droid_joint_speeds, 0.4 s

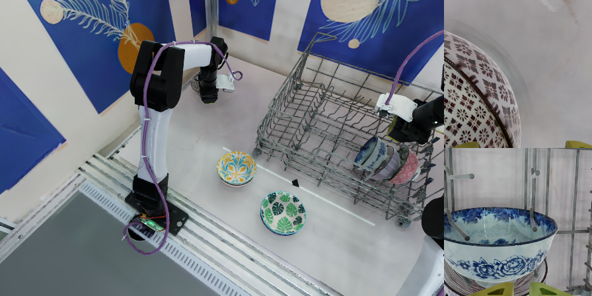R joints 12 128 140 -86 -12 -79, 462 -174 203, 22 27 -94, 97 3 24, 6. L joints 10 119 91 -46 -11 61, 447 422 59, 23 25 -94, -70 -63 -34, 38. Camera -119 -10 707, 48 31 -82, 54 -84 -1

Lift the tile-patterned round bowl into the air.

[0.00, 0.00, 0.00, 0.00, 0.00, 0.00, 0.95, -0.01, 0.00, 0.00, 0.00, 0.00, -0.01, 0.59]
